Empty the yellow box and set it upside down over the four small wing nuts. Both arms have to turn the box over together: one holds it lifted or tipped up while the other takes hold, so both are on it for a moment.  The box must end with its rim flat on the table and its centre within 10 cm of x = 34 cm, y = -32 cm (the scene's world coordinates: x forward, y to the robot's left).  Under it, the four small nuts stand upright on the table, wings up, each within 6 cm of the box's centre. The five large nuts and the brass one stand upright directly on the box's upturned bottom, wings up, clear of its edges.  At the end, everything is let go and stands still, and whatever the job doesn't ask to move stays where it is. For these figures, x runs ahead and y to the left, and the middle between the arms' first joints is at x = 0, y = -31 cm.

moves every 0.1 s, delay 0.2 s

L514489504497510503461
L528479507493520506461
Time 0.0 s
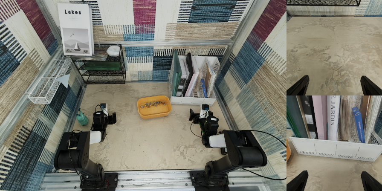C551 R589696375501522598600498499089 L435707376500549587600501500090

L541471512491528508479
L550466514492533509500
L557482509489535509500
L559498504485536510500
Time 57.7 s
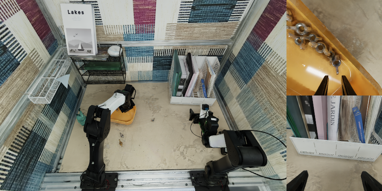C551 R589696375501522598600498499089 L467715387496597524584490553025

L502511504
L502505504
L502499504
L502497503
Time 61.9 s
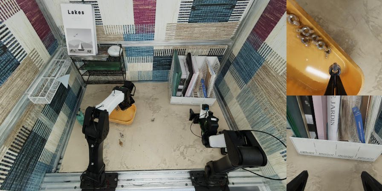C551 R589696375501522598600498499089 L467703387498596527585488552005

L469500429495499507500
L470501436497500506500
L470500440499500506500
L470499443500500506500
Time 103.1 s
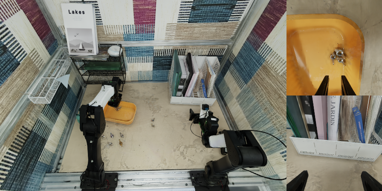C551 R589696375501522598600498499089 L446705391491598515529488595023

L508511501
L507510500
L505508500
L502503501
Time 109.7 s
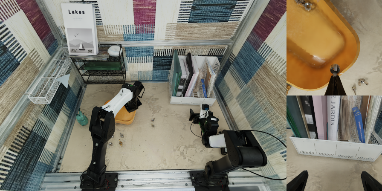C551 R589696375501522598600498499089 L481703376495599510588499548003

L551503479499533501500
L531527486498522502500
L517543494499512501500
L507545501501506500500
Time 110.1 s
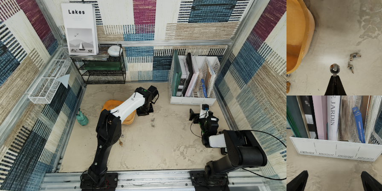C551 R589696375501522598600498499089 L499702366497599510599501514004

L505542505502503498500
L507529510504502497500
L507520511505501496500
L506508510504501496500
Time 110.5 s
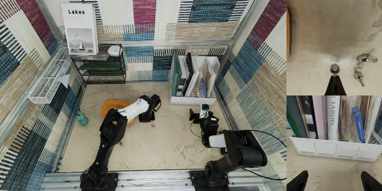C551 R589696375501522598600498499089 L501719362494600506600505507004

L505502508503501497500
L504498507502501498500
L503498505
L502498504
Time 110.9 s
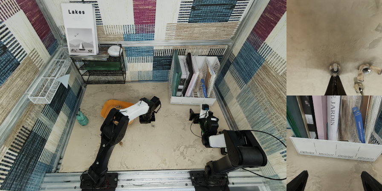C551 R589696375501522598600498499089 L502722364496600508600503507004

L502498504
L502498504
L502498504
L502498503
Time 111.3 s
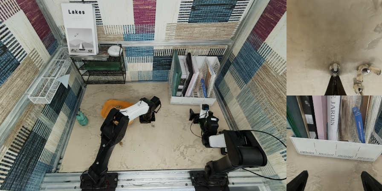C551 R589696375501522598600498499089 L502722364496600509600503507004

L501498503
L500499502
L500498501
hold
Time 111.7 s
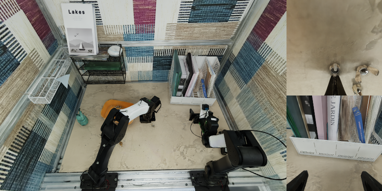C551 R589696375501522598600498499089 L502722364497600509600502506004

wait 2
L500498500501500500522
L500498500501500500522
L500488500501500500514
L500479500
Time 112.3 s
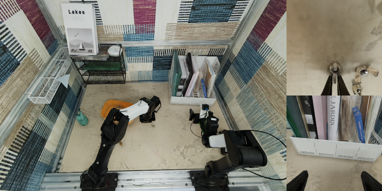C551 R589696375501522598600498499089 L502722365497600509600502506024

L500457500502509500500
L499438499503517501500
L481437504505526502500
L465439510506533502500
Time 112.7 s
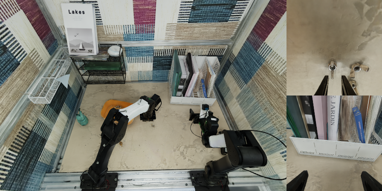C551 R589696375501522598600498499089 L504715367498599511600501501024

L445459517506534503500
L435478522505534504500
L434494522504535505500
L440498523504536503500
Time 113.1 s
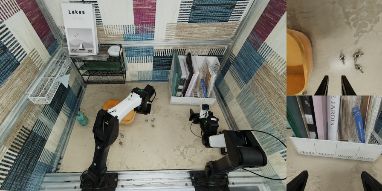C551 R589696375501522598600498499089 L490700373502599517597503474024

L446495526506537501500
L448491528508538500500
L448488528509538500500
L449489528509539500500
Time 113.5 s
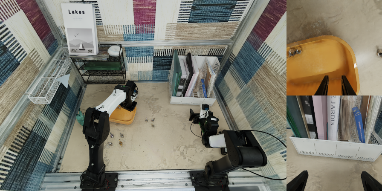C551 R589696375501522598600498499089 L468703381503599516585506448024

L449490529509539499500
L451492532509539499500
L466513524506532499500
L482534512502525499500
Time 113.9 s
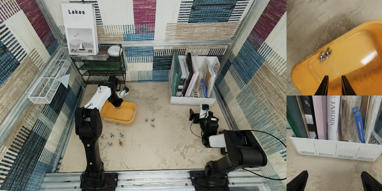C551 R589696375501522598600498499089 L450700389508597521568510427024

L499532502499517499500
L509521500500512498500
L510509502501507497500
L509504501501504497500
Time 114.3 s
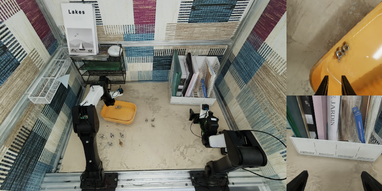C551 R589696375501522598600498499089 L440706394512597521552512415024

L508504499500503497500
L508504499500502497500
L507504498500502498500
L506503498
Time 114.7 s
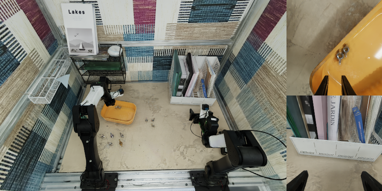C551 R589696375501522598600498499089 L441707394513597522549513414024

L504501499
L502499500
hold
hold
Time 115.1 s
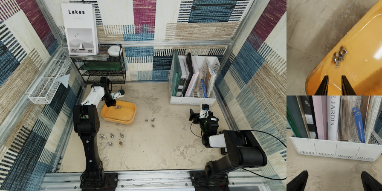C551 R589696375501522598600498499089 L442708394515596522548512413024

hold
L499498500
L499498500
L499498500
L499498500
L499498500
L499498500
L499498500
L499498500
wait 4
L498504500
L496511500
L496517500
L498520501
L498520503
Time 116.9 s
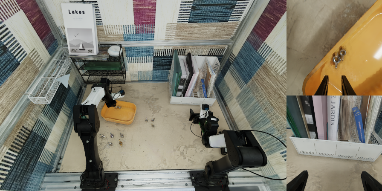C551 R589696375501522598600498499089 L442710393515597521548511413024

L498522505
L497524505
L498526505
L498522504
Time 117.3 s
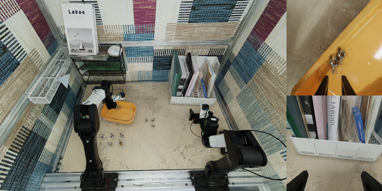C551 R589696375501522598600498499089 L442714393515597521547512413024

L498519503
L498517502
L498517500
L498517499497500500500
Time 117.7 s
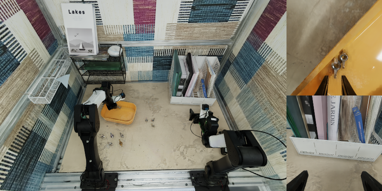C551 R589696375501522598600498499089 L442716394515596524547514413024

L498517498497500500500
L498515498497500500500
L498509499
L498502500
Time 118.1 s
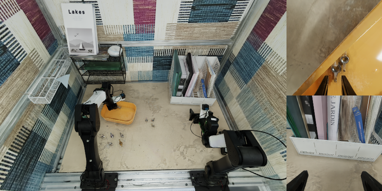C551 R589696375501522598600498499089 L442720394515596522547513413024

L498499501
L499498501
L500498501
L501498500
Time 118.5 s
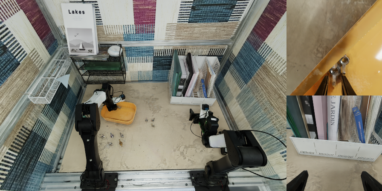C551 R589696375501522598600498499089 L442721393515597521547512413024

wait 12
L500499500500500500495
L500498500500500500495
L500498500500500500492
L500499500500500500492
L500499500500500500492
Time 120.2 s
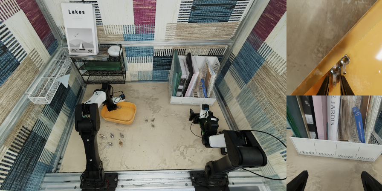C551 R589696375501522598600498499089 L441721394515597521547512413018

L500499500500500500494
L500499500500500500495
L500499500500500500495
L500499501500500500495
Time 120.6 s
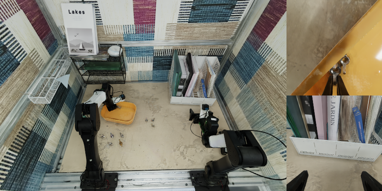C551 R589696375501522598600498499089 L441721394515597521547512413007

hold
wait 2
L500499501500500500506
hold
L500499502
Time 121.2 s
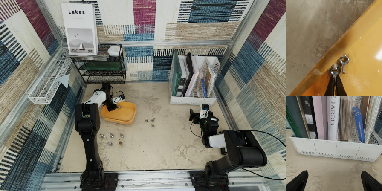C551 R589696375501522598600498499089 L441721393515597521547511413004

hold
hold
hold
hold
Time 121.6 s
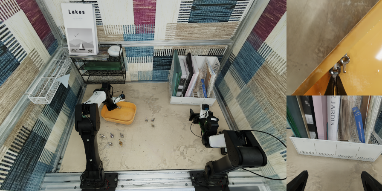C551 R589696375501522598600498499089 L441720394515596521547512413005

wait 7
L500484498
L500467496
L499446493499503499500
L498430490498506499500
L494438466498509498500
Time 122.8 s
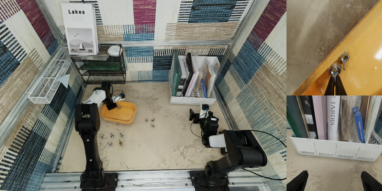C551 R589696375501522598600498499089 L441715394515597520547511412005

L488453442496511498500
L484475420494511498500
L483488418494511498500
L485494422496512498500
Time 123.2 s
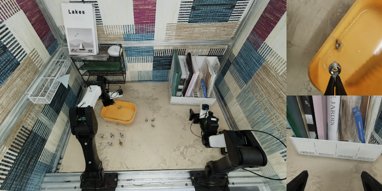C551 R589696375501522598600498499089 L438700383517597517540509409005

L486495426497512497500
L486494427498512497500
L486494427499513497500
L488495425498513497500
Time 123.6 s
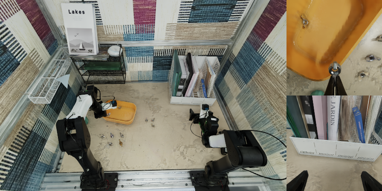C551 R589696375501522598600498499089 L432699359520597510533503406005

L489497424497514497500
L491506426497514497500
L492515428496514496500
L498532447497511496500
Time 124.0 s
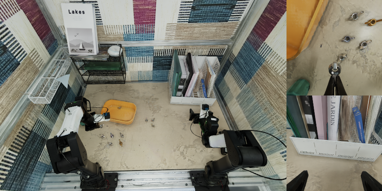C551 R589696375501522598600498499089 L425698338521597508524502403005

L502544466498509497500
L505548485500507498500
L503546496502504499500
L501536503503503500500
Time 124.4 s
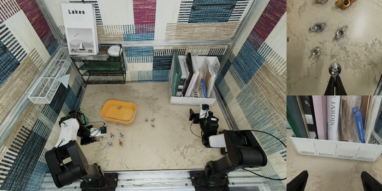C551 R589696375501522598600498499089 L424709323525597500517496402005

L501528503503502500500
L501516502503501500500
L502509499
L504505496
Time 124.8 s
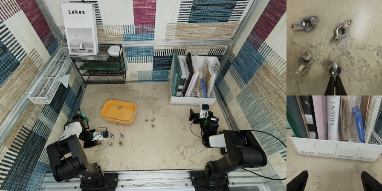C551 R589696375501522598600498499089 L423719324524597502516498401005

L505505494
L506504492
L505503493
L504501496
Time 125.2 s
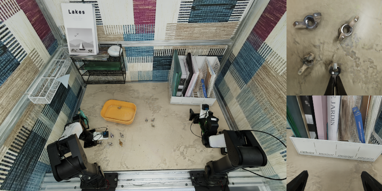C551 R589696375501522598600498499089 L423720324524597503516499401005

L503500498
L502499498
hold
hold
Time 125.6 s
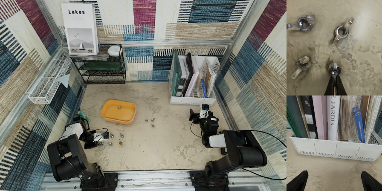C551 R589696375501522598600498499089 L424720324525597502516498401005

hold
L500498499500500500520
L500498499500500500520
L500488499500500500513
L500477500
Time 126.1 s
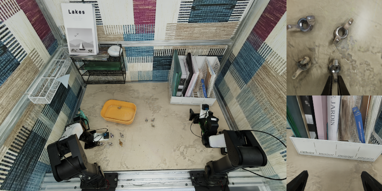C551 R589696375501522598600498499089 L424720324525597503515499401017

L500455502501497500500
L499438506503495501500
L506443523503491501500
L515458537501489500500
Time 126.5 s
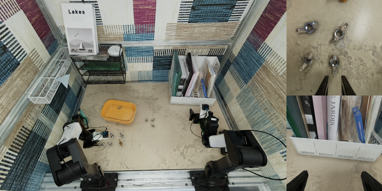C551 R589696375501522598600498499089 L424712324525597504515501401023

L523481551498488499500
L523494561498486499500
L519500568500484500500
L516500576504483501500
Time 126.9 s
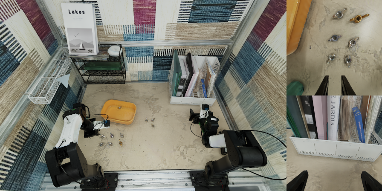C551 R589696375501522598600498499089 L429699336523597509519504402023

L515499580506483503500
L514499582506483503500
L514499582506484504500
L514500582506484504500
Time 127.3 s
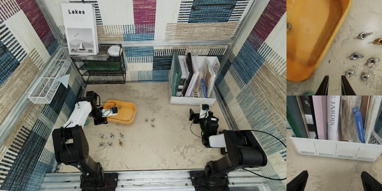C551 R589696375501522598600498499089 L438699356523597510529503404023

L514503580506484504500
L515505579506484504500
L509520560505487504500
L504534542503489504500
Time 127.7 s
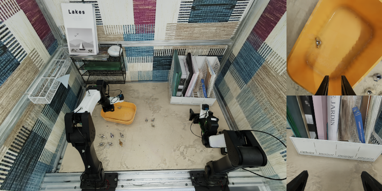C551 R589696375501522598600498499089 L446699382520596517540508409023

L498531522502492504500
L495521518503494503500
L495512515503495503500
L496508514504496503500
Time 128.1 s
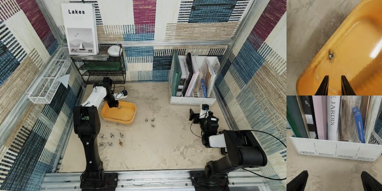C551 R589696375501522598600498499089 L448705389518597518545508411023

L496508513503497503500
L496508512503497503500
L497508510502498502500
L498505507
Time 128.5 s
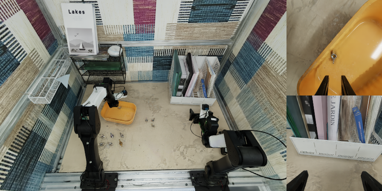C551 R589696375501522598600498499089 L447706391517596520546510412023

L499502504
L500499502
L501498501
hold
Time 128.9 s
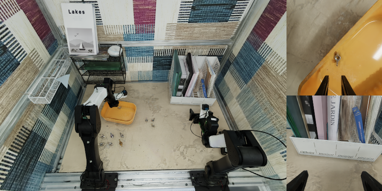C551 R589696375501522598600498499089 L447708393515596521548512413023

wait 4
L500505500
L501511500
L501518500
L501524498
L501527498
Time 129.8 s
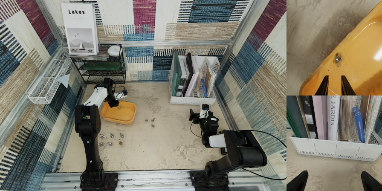C551 R589696375501522598600498499089 L447709393515596523548513413023

L501527499
L500526500
L501525500
L501518500
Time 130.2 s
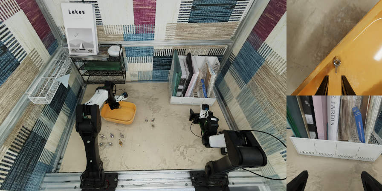C551 R589696375501522598600498499089 L447716393515596522548512413023

L501512500
L501507500
L500506499
L500505498
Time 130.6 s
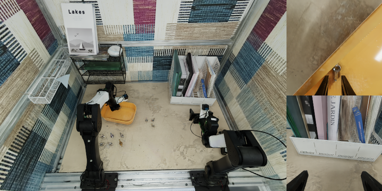C551 R589696375501522598600498499089 L447720393515596523548513413023

L500504498
L500503498
L500502498
hold
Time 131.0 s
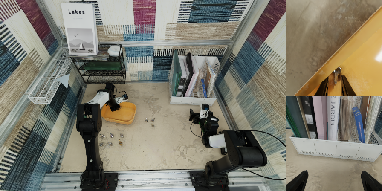C551 R589696375501522598600498499089 L447721393515596522548513413023

hold
hold
L500500500500500500495
L500500500500500500495
L500500500500500500492
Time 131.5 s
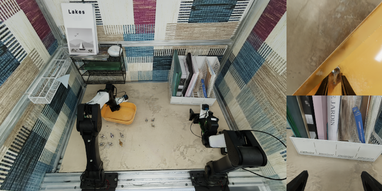C551 R589696375501522598600498499089 L447721393515596522548512413022

L500500500500500500492
L500500500500500500493
L500500500500500500494
L500500500500500500495
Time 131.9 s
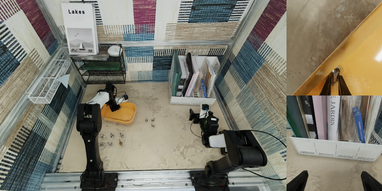C551 R589696375501522598600498499089 L447721393515596522548512413012

L500500500500500500495
hold
hold
hold
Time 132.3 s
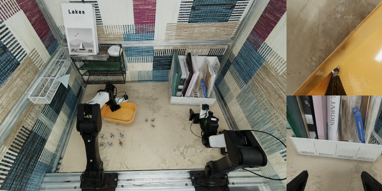C551 R589696375501522598600498499089 L447721393515596522547512413003

hold
L500500500500499500506
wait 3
L500483498
L500467497
L501445496499497500500
L503424498499494499500
L519426487500491498500
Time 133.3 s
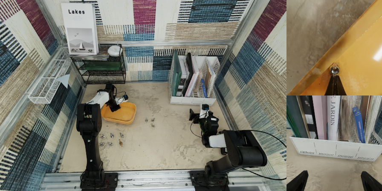C551 R589696375501522598600498499089 L447719391515597519548509413004

L535439471499489498500
L549461454497489498500
L554477450496489498500
L551486454497487498500
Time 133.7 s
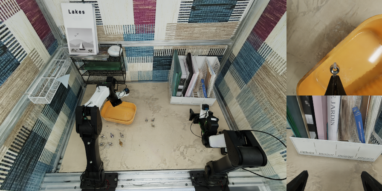C551 R589696375501522598600498499089 L454703390516597521554509416004

L548487460498485498500
L547484465501484498500
L549481467503484497500
L550481468504484497500
